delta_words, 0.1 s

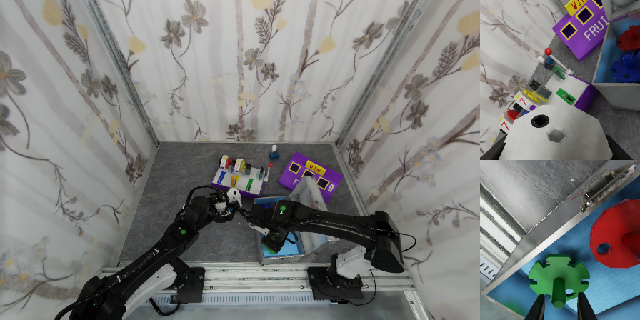R 133 769 227, 2 100 -2, 59 0 81, 29. L -31 701 372, 65 33 68, 40 62 -68, 75. Camera 901, 1 77 63, 100 -1 0

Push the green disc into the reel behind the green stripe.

R down 9 tipaway 1 tipleft 1 open 1 L right 0 close 40
